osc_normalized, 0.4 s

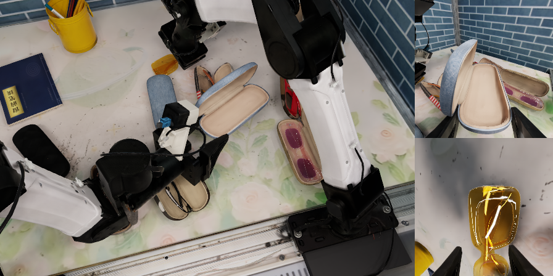R 492 -92 33, 38 18 -91, -83 -37 -42, 53. L 191 -96 140, 51 -85 -11, -85 -52 9, 58. Camera -143 -11 694, 50 -12 -86, -25 -97 -1

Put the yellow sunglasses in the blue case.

[-0.002, -0.001, -0.002, 0.000, 0.000, 0.000, -0.16, 0.000, 0.000, 0.000, 0.000, 0.000, 0.000, -0.02]
